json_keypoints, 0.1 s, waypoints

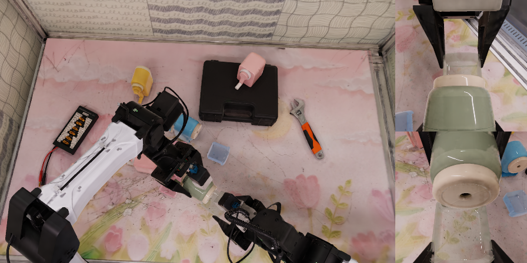R 171 -39 142, 45 66 -60, 83 -55 1, 54. L 225 35 177, -40 -61 -69, -83 55 -1, 56. Camera 77 22 911, 35 1 -94, 5 -100 0
{"right": {"points": [117.6, -118.7, 214.0, 140.5, -18.5, 141.9, 202.1, -59.3, 142.6]}, "left": {"points": [272.7, 108.2, 259.0, 193.3, 56.3, 176.1, 256.8, 13.9, 177.0]}}

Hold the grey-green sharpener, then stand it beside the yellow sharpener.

{"right": {"points": [123.8, -109.7, 213.1, 165.3, -19.0, 144.3, 192.5, -37.4, 144.4]}, "left": {"points": [271.5, 106.9, 258.7, 208.9, 43.7, 176.3, 238.2, 24.1, 176.5]}}
